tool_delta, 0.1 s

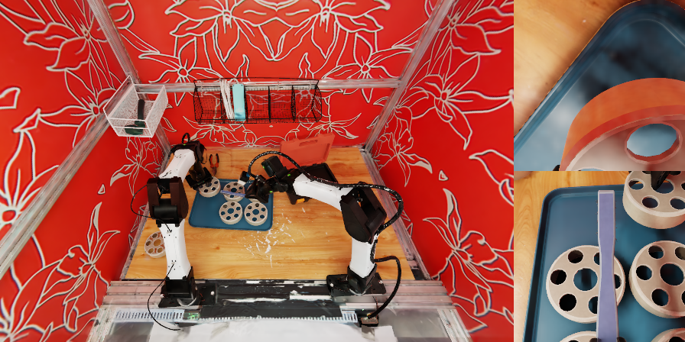R -53 728 471, -76 64 9, 12 0 99, 12. L -271 792 556, -1 100 1, 82 0 57, 41. Camera 865, -2 77 64, 100 2 0

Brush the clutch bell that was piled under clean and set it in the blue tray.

R500500500500500500488 L500504520499499503480
